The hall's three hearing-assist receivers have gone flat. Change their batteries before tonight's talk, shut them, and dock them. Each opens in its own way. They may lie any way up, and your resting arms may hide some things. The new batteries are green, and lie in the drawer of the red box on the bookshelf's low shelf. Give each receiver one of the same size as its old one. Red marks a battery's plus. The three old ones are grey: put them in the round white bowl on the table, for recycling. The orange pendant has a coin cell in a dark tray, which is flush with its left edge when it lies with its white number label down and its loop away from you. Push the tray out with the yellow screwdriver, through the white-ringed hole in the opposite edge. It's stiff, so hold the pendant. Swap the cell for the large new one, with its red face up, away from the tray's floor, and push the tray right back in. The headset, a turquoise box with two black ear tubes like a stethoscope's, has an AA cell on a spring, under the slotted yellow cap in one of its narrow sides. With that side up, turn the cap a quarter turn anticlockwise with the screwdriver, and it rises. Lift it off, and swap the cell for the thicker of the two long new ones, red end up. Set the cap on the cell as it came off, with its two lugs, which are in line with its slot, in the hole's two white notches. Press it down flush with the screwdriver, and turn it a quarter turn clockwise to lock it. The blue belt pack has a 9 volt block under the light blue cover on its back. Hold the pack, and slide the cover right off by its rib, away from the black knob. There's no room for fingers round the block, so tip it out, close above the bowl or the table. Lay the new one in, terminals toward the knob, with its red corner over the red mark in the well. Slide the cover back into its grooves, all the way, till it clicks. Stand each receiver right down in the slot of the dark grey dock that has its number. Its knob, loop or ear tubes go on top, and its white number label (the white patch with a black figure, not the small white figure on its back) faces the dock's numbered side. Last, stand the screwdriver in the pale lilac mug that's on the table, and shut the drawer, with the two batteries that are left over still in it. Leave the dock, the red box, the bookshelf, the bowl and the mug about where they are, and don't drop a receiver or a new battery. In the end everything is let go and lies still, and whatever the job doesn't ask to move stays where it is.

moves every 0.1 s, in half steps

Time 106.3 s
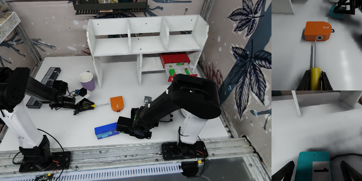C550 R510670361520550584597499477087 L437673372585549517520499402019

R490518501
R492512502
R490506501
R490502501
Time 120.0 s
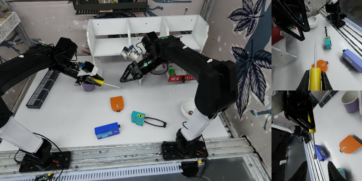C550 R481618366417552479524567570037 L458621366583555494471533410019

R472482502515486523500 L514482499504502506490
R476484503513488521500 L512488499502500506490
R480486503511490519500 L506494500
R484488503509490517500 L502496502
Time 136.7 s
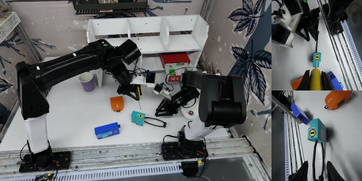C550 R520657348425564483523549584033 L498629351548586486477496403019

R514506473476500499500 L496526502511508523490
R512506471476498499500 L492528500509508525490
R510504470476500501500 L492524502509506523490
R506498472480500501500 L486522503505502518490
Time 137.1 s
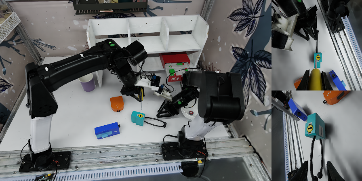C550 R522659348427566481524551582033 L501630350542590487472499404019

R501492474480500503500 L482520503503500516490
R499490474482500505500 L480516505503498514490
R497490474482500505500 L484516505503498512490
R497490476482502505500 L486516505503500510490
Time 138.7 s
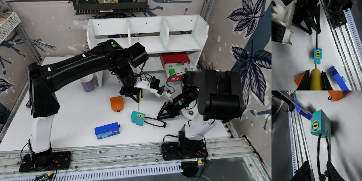C550 R522658344426562475523559577033 L498632351536593489472499404019

R486516495 L504512494
R480524493 L508514494
R474528491 L512512495502502498490
R474526495 L516508495
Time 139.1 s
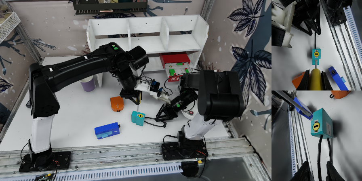C550 R519661342426562474522560577033 L498635350534593487471497404019

R478522499 L514508497
R482518501504506500500 L514506499
R488514503504506500500 L514508499502500498490
R492510504 L514508499
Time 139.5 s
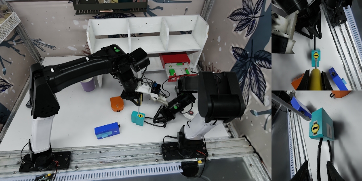C550 R517663342425562475523560577033 L499636349534593487470498405019

R496506504 L512508499
R496506500504500500467 L512512499502500500490
R496504498504500500467 L514514497
R496504498504500498487 L514514499
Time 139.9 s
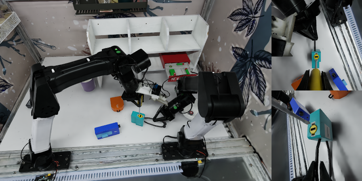C550 R517663342425562476524559577007 L500637348534593488469499405019

R498504498502500498494 L512512499
R498504500502500498494 L510508503
R500504500500500500494 L508506504
L508506502
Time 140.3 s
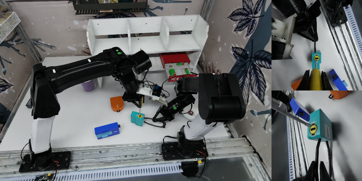C550 R516663342425562476524559577007 L500638348534593488469499405019

L506504502
L504504500
hold
hold
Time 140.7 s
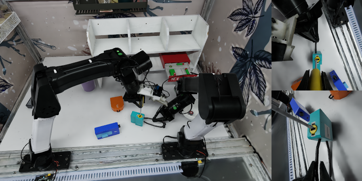C550 R516663342425562476524559577007 L501639348534593488470499405019

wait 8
L498500498500502502490
L496502496
L496504496
L496506496
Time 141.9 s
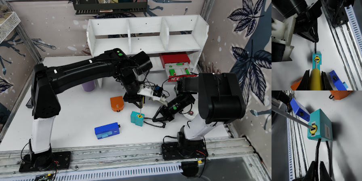C550 R516663342425561476524559577007 L501639348534593488470499405019

L496508498
L500506500500500502490
L502506500
L502508502
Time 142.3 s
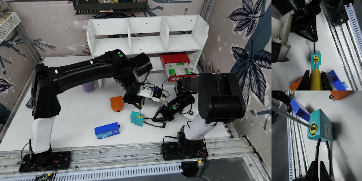C550 R516663342425561476524559577007 L501641347532594488470498405019

L502510502
L502514502
L502514502
L500510502
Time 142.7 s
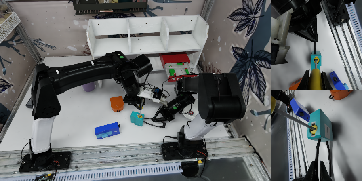C550 R516663342425561476524559577007 L501642348533594488470498405019

L500508500
L500508500
L500508500
L500500500
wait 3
L498502498
L494502496502500498490
L494502498502484498490
L494502498502468498490
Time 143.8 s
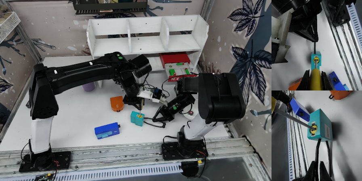C550 R516663342425561476524559577007 L501642347534593489473499404019

L496502500502456500490
L496502500500448502490
L496502502500444502490
L496500502498442502490
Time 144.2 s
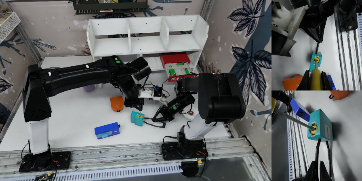C550 R516663342425561476524559577007 L501642347536593499495501400019

L496500502498442502490
L494500504498442502490
L494500502498440500490
L494500502498440500490
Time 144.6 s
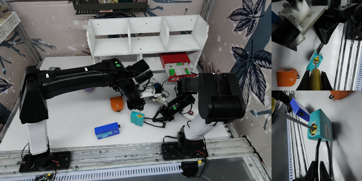C550 R516663342425561476524559577007 L501642348534594509522501402019

L492500504498440500490
L492500504498440500490
L492500504500440500490
L492500502500440500490
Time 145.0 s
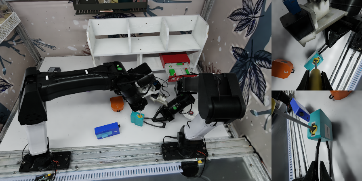C550 R516663342425561476524559577007 L501642348530594518547501412019

L492500504500440500490
L492502506498440500490
L492504506498440500490
L492508504498440502490
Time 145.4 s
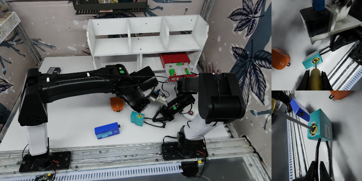C550 R516663342425561476524559577007 L501642348525593526569501428019

L492508504498440502490
L492508504498440502490
L492508504498440502490
L492510504498440504490
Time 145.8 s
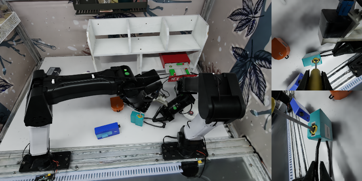C550 R516663342425561476524559577007 L500642348518593531586501450019

L492510502498440504490
L490510501500440504490
L490510501500440502490
L490510501500440502490
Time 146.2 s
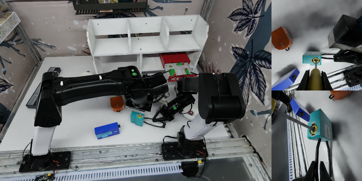C550 R516663342425561476524559577007 L500642348508593535597501475019

L490510501498456502490
L490510501498472504490
L492510502500484504490
L496510502500490504490
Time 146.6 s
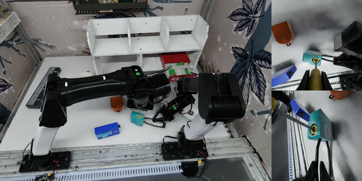C550 R516663342425561476524559577007 L500642348504593536599500488019

L500500500500500500490
L500500500500500500490
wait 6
L498500502500506500490
L498498504500512500490
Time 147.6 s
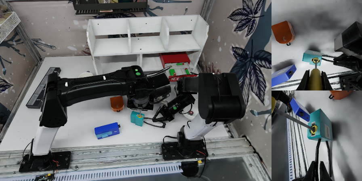C550 R516663342425561476524559577007 L500642348504593536599500489019

L496498504500516502490
L496498504500520502490
L496484502500516500490
L496472502498510500490
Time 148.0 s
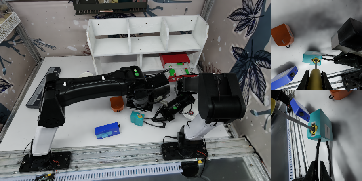C550 R516663342425561476524559577007 L500642348506593536598501480019

L496460502
L498448502
L498444502
L494448502
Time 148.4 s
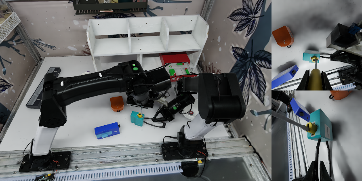C550 R516663342425561476524559577007 L502636348509593535598499479019

L490452503500500500490
L488454503
L488466503
L488478503
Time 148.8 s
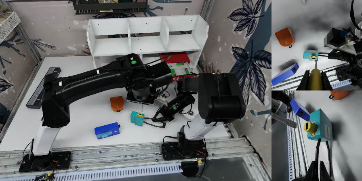C550 R516663342425561476524559577007 L502631348509593535598498479019

L486488503
L490490503
L494488506
L494488506
